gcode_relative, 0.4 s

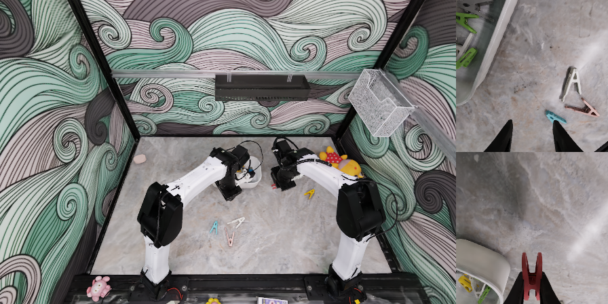R 371 -149 83, 18 8 -98, -92 -35 -19, 16. L 303 63 123, 9 -6 -99, -86 -50 -4, 42. Camera -118 74 872, 65 -1 -76, 0 -100 1

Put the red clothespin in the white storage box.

T1 G91 G1 X46.6 Y63.5 Z16.4 A3.6 B-6.1 C-0.1 S0.0
T2 G91 G1 X-84.8 Y-13.1 Z-41.3 A0.8 B5.3 C31.7 S45.2
